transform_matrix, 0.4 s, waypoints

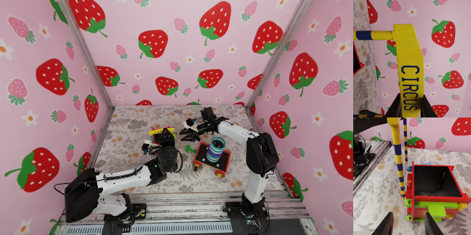R 328 14 190, -16 92 -35, 98 17 1, 41. L 290 104 284, 99 15 -1, 1 1 100, 23. Camera -132 66 863, 67 -2 -74, -2 -100 1
right matrix: -0.069 0.985 -0.159 0.328 0.344 0.173 0.923 0.014 0.937 0.009 -0.350 0.190; gripper: 0.041
left matrix: -0.153 0.010 0.988 0.290 0.988 0.009 0.153 0.104 -0.008 1.000 -0.011 0.284; gripper: 0.023

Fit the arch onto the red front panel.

right matrix: -0.069 0.985 -0.160 0.328 0.342 0.174 0.924 0.014 0.937 0.009 -0.348 0.190
left matrix: -0.156 0.010 0.988 0.302 0.988 0.000 0.156 0.105 0.001 1.000 -0.010 0.274; gripper: 0.000
